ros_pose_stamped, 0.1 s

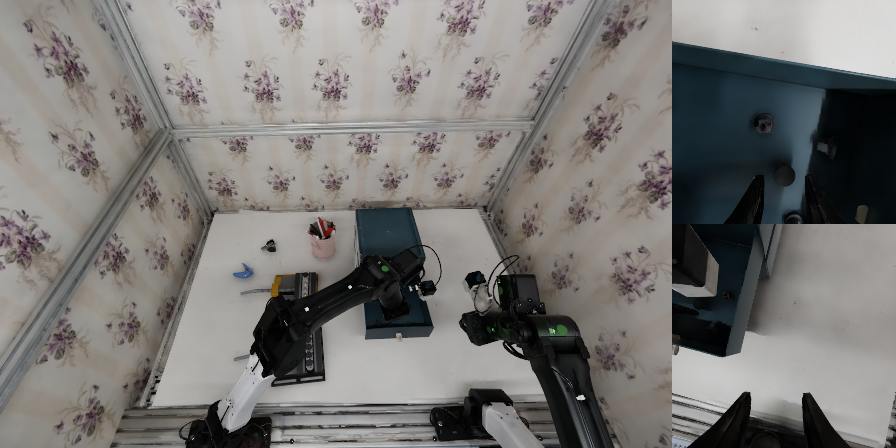R 177 -295 200, 47 9 -88, 21 -98 1, 39. L 256 -142 112, 6 -32 -95, -99 -16 0, 28. Camera -114 34 904, 66 -2 -75, -5 -100 -2
right_pose: {position: {x: 0.1774, y: -0.2953, z: 0.1998}, orientation: {x: -0.964, y: -0.102, z: -0.244, w: 0.022}}
right_gripper: {position: 0.0394}
left_pose: {position: {x: 0.2563, y: -0.1420, z: 0.1121}, orientation: {x: 0.751, y: -0.639, z: 0.127, w: 0.105}}
left_gripper: {position: 0.0284}

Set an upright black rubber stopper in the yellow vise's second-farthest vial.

right_pose: {position: {x: 0.1772, y: -0.2953, z: 0.1998}, orientation: {x: -0.964, y: -0.102, z: -0.243, w: 0.023}}
right_gripper: {position: 0.0405}
left_pose: {position: {x: 0.2566, y: -0.1401, z: 0.0978}, orientation: {x: 0.753, y: -0.641, z: 0.116, w: 0.099}}
left_gripper: {position: 0.0287}
